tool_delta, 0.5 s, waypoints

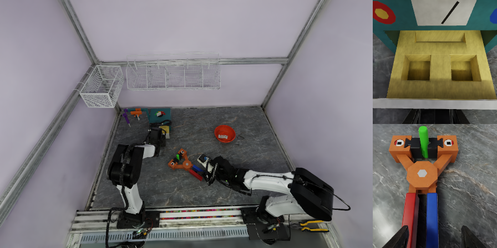R 90 814 332, -60 65 46, 60 0 80, 56. L -180 843 553, -4 69 72, 100 1 5, 36. Camera 873, 0 78 63, 100 0 0

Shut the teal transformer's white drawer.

R500500500500500500501 L545505520498504500501
